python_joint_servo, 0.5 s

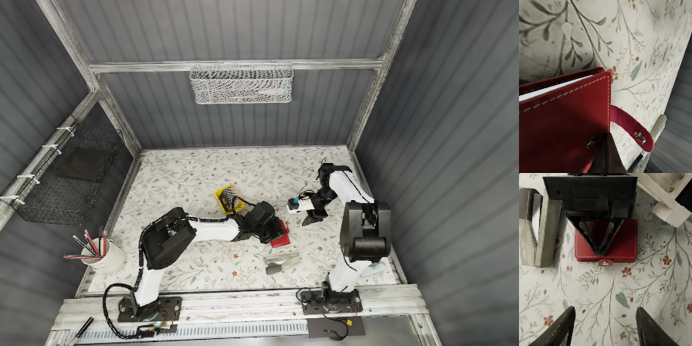R joints -3 98 72 -72 -28 -108, 274 -237 101, -11 48 -87, 98 22 0, 54. L joints -58 120 72 3 14 -76, 245 -163 29, 15 -70 -70, 15 -68 72, 0. Camera -137 -67 886, 63 -1 -78, -4 -100 -1
right.servo_j([-0.059, 1.704, 1.251, -1.259, -0.495, -1.877])
right.gripper.move(0.054)
left.servo_j([-1.014, 2.092, 1.255, 0.048, 0.239, -1.333])
left.gripper.move(0.000)

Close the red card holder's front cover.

right.gripper.move(0.055)
left.servo_j([-0.988, 1.869, 1.237, -0.214, 0.249, -1.300])
left.gripper.move(0.030)
